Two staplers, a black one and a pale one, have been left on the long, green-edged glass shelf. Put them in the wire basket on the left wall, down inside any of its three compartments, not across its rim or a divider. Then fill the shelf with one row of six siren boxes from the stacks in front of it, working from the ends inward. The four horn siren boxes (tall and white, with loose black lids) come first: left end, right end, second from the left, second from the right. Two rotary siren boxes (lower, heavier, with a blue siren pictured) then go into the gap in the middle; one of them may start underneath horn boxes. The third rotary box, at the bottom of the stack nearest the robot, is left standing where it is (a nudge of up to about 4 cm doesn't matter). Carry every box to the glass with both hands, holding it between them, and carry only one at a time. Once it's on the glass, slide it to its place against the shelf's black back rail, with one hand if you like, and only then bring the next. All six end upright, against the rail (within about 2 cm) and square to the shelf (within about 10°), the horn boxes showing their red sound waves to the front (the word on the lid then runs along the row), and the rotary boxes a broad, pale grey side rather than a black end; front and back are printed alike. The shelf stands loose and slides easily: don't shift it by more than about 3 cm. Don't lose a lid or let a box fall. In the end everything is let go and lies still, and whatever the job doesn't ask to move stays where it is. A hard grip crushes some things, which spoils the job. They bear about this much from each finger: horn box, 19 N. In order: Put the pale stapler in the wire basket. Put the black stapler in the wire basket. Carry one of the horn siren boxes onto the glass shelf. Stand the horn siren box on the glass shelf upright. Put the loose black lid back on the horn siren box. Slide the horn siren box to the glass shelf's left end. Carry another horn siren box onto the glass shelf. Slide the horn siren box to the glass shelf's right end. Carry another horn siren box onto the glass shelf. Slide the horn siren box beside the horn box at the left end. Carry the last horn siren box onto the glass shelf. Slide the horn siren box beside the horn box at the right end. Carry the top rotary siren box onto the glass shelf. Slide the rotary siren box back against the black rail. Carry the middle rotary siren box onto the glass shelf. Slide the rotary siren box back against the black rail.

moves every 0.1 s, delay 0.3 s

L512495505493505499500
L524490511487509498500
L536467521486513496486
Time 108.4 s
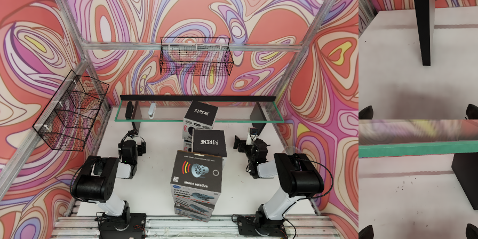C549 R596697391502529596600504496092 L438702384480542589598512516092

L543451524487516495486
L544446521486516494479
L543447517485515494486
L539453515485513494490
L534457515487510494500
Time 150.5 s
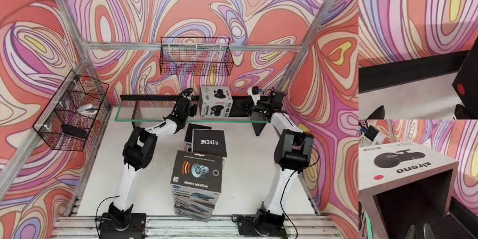C549 R581660421413515547548502588007 L519674434527530592596495473069

L495498502
L496503502
L498504501
L499504500
L499504500
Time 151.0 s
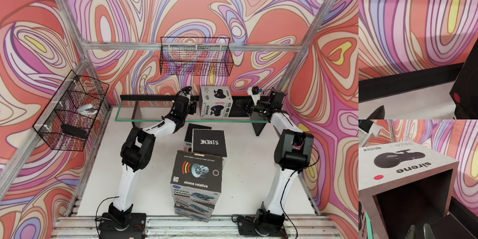C549 R581660421413515547548502588007 L517668434527525593596494473069

L499504500
L500503500
L500502500
L500502500
L500502500
L501502500
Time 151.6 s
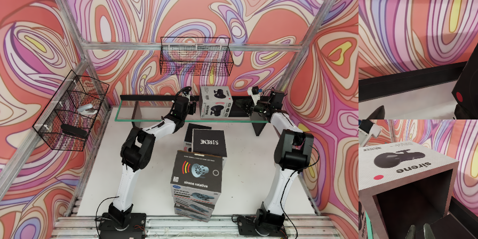C549 R581660421413515547548502588007 L517669434526525593596495474069

L501502500
L500502500
L501502500
L501502500
L501502500
L501502500
R488501504499495501500 L497492495503508508500
R476502509499491502500 L494482490506515515500
R467504513498487503500 L492469487509520516500
R462507511497486504500 L492452487511522511500
R466506510497487503500 L494441490511521504500
R472503508497488503500 L494443492508520500500
R482493504499491502500 L494453495506517498500
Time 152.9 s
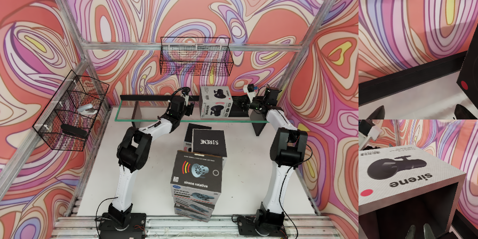C549 R574659426409513540541501591007 L513667433532526591593507465069

R490487498501494501500 L493456497505514497500
R494483493503498499500 L498467495504511497500
R494481492506500497500 L503475494503508498500
R490479491509501495500 L506481493503506498500
R485473489511503492500 L506483494503505498500
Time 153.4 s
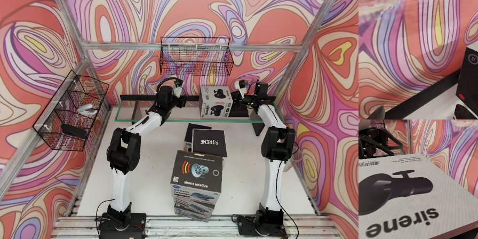C549 R565658430405511530530500595007 L507651433547519586586511451069

R479464487514503491500 L505482495503504498500
R474458484516503490500 L504482495503503498500
R470456484516503490500 L503482496503502499500
R471459485515504490500 L502485497503502499500
R473463488513504490500 L501491498
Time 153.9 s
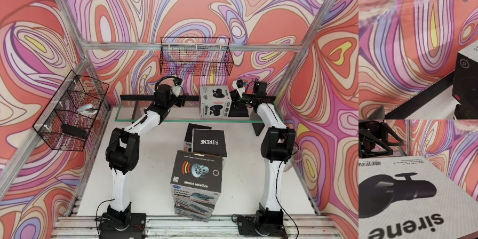C549 R562655430406514532531491595007 L508650433551519584584510447069

R474466489513505490500
R472468491511505491500 L500503501
R470468490511505491500 L500504501
R467470491509505491500 L500504501
R467473492508506492500 L499504501
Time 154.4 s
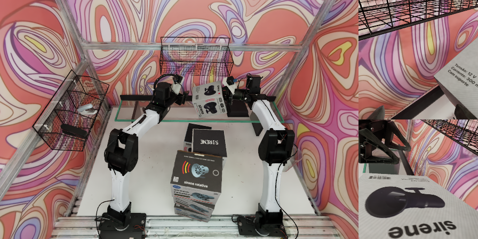C549 R550647427409520536531475592007 L509644431553515583583511445069

R469479494506506493500 L500504501
R470486496503506493500 L500504501
R471490497502505494500 L500504501
R471494497502504495500 L500504501
R483499500501503497500 L500503501
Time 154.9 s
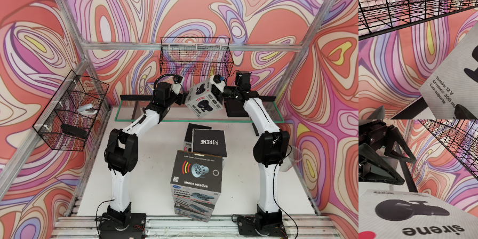C549 R536642426412525541532467589007 L509644431553515583583511445069

R495505503500503498500 L499503501
R502506504499503498500 L501504500
R502506503 L501504500
R502506503 L501504500
R502505503 L501504500
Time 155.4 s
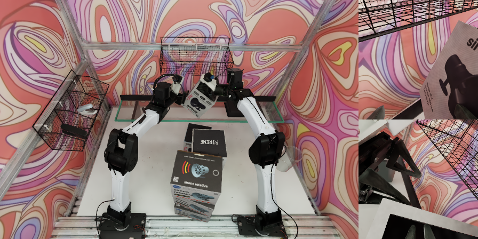C549 R527638424414527544532463587007 L508644432553515584583511446069

R501505502 L501504500
R501504501 L501504500
R500503501 L501503500
R500503501 L501503500
R500503500 L501503500
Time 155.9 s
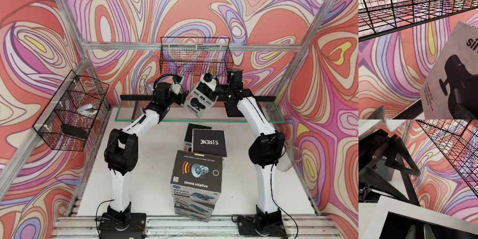C549 R528639425415528545533463587007 L508644432553515584583511446069

R500503500 L500503500
R500502500 L500503500
R499502500 L500503500
R499502499 L501503500
R500502500 L500503500
R500502500 L500503500
L500503501
L500503500
L500503500
L500503500
L500503500
L501503500
L501503500
L500503500
R500497498498499500500 L500502500
R500492496497498500500 L500502500
R510483490497499500500 L502502499
R521473484 L504501498499502500500
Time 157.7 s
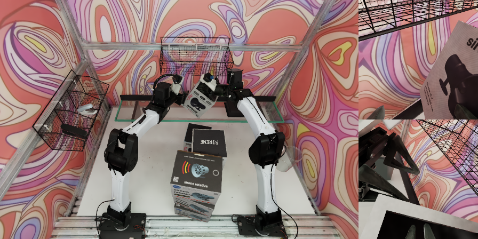C549 R528639425416529545534463587007 L508644432553515584583511446069

R532462482497503502500 L503506498499506501500
R540449482497506504500 L502510499499510502500
R553439485493516508500 L498521501498515504500
R560438486487524511500 L495530503497518506500
R566446486481531513507 L492533507497517506500
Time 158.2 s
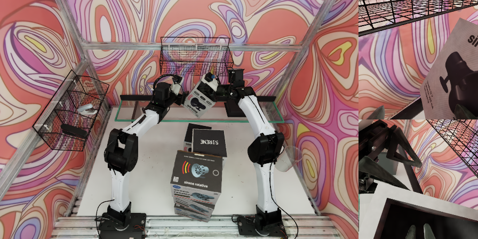C549 R532640424417535543534470589007 L508645432554516582582511444069

R569451487480536514507 L490527510499515505500
R568465491479538514513 L494510505502509502500
R567478494478540514510 L499496499504504500500
R563499503479540513515 L504485492505498498500
R560516510479540511510 L504483489504494498500
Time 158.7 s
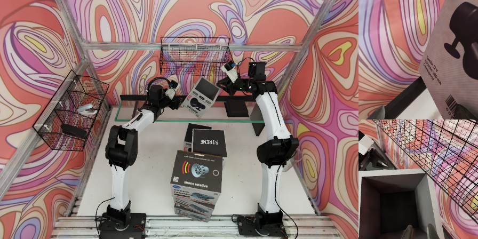C549 R554629424430539560562493578016 L504660434566525571571510430069

R553527517483538506515 L506482485503492497500
R548527523489536501511 L511475484504491496500
R542535528493533494513 L513469483506492495500
R539544533495530490508 L513465484507492494500
R536547534497527487500 L512465486507493495500
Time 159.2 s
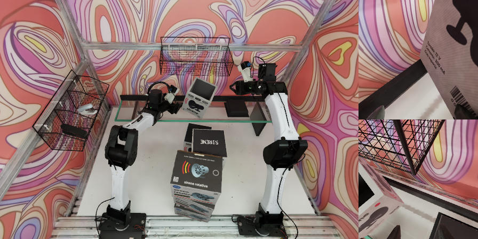C549 R574638427456554572589518541040 L503667432563530572573508433069

R530543532500524486500 L510466489507494495500
R523529526503519488500 L502463494508496495500
R519517523505516491500 L495462497508497495500
R515498517507511495500 L489461499509498495500
R511486513509508497500 L483460500509498496500
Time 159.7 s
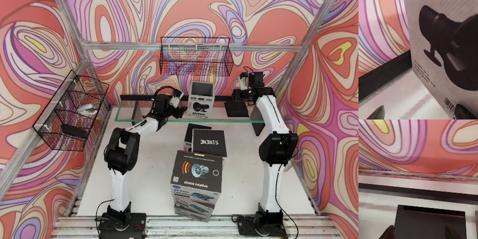C549 R586663436487570571599507511049 L508669426559531575578505437069

R508480509508506499500 L479460500509499496500
R506480507508504500500 L474459501509498496500
R504481507507504501500 L473461501509499496500
R503481506507503501500 L475463500508499497500
R503482505507503501500 L476464500508499497500
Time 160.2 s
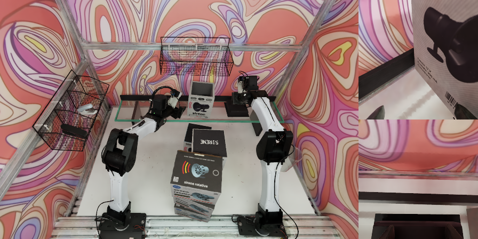C549 R589670439498571570600500503049 L504667425558531575578504438069

R502483504506502500500 L475464500509499498500
R501486502504501500500 L482466499508499498500
R501489500 L489467498508499499500
R500490499 L496469498508500499500
R500491498 L497470497508500499500
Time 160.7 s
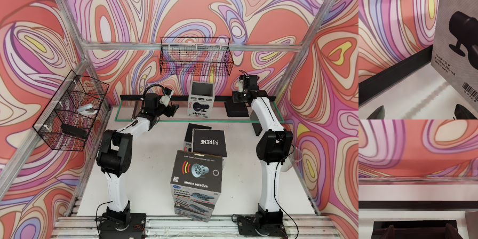C549 R590668441500568573600500500049 L495665426558529576579503439069

R500494498 L497470498508500499500
R500496498 L497470498508500499500
R500496498 L497473499507499499500
R500496498 L497480500506499499500
R500496498 L497489502504499500500
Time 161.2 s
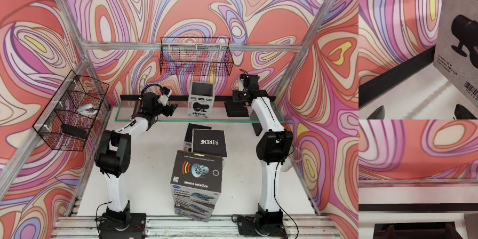C549 R590667442500567574600500499049 L494663426558528577579503439069

R500497498 L498496503
R500498498 L498499503
R500498498 L499499502
L499499502
L499499502
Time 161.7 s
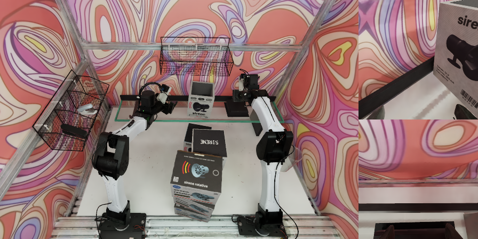C549 R590666442500567574600500499049 L493657425558523578579506439069

R500504500 L499500502
R500505500
R500505500
R500505500
R500505500
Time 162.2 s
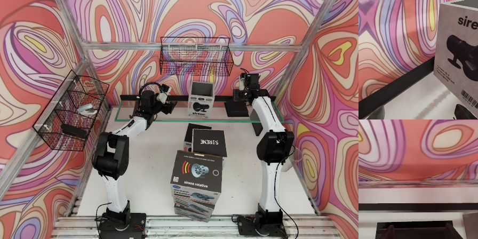C549 R590664441500566575600500499049 L493657425558523578579507439069

R500505500
R500504500 L501502501
R500503500 L501502501
R500502501 L500502501
R500502501 L501503500
R500502501 L501504500
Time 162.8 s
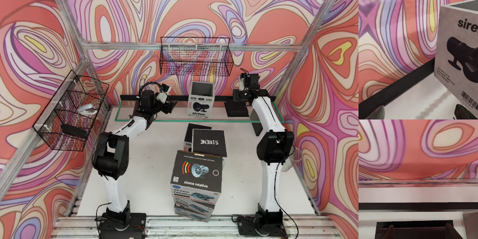C549 R590665441500566575600500499049 L493656425558523578579507439069

R500502501 L500504500
R498508507 L501504500
R497513513498498500500 L501504500
R495521513497498500500 L500504500
R495532509495498500500 L501504500
R495539501493498500500 L501503500
R495536499493498500500 L500503500
R495523494495499500500 L500503500
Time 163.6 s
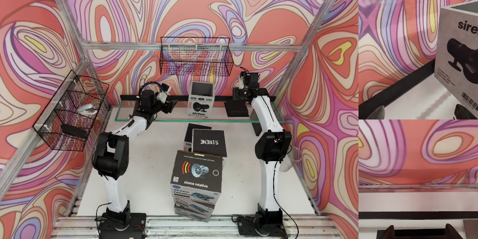C549 R590665444500565576600500500049 L493656425558522578579507439069

R495515487494499500500
R496515475490500500500
R496516467487500500500
R496516462485500500500
R496517459484501500500
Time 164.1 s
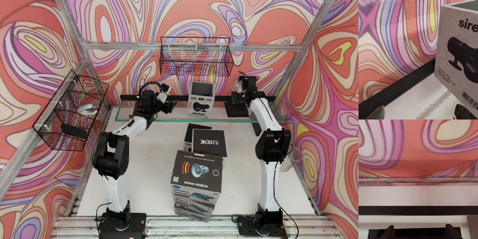C549 R590671443500568573600500500049 L493656425558523578579507439069

R496516458484501500500
R496516458485501500500
R497514467487501500500
R497511476489500500500
R500488492498503500500
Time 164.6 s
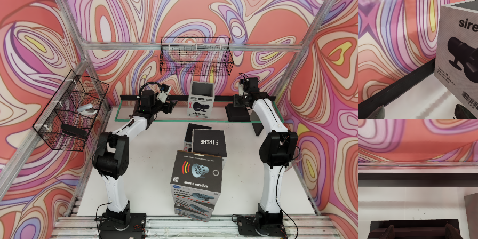C549 R589671432500574567600500500049 L493657425558523578579507439069

R503466502506505500500
R503461496511511500500
R503464489514516500500
R501475473516521501500
R501475468521524502500
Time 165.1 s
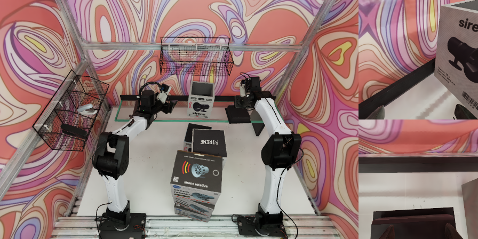C549 R590666427502576565600500498049 L493657425558523578579507439069

R502473466529526505509
R505469468535528507509
R505468465541528513510
R505467463545528517506
R503472463546526525508
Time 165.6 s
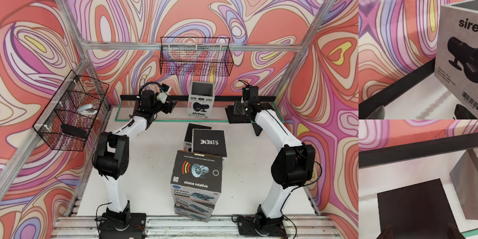C549 R588664411516566573597502476056 L493657425558523578579507439069

R502474465547523532506
R501482474546519539507
R500491479543515543500
R499495488540511547500
R496498491538507550500
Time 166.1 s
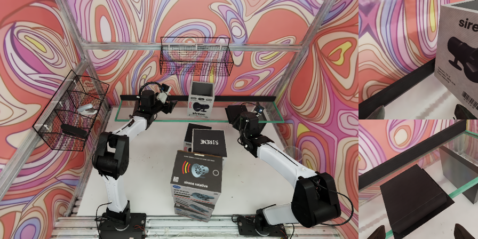C549 R587663392528537589584536459069 L493657425558523578579507439069

R495498497536503551500
R493501500534500550500
R491506505528497545500
R492507506524495541500
R494502506519495533500
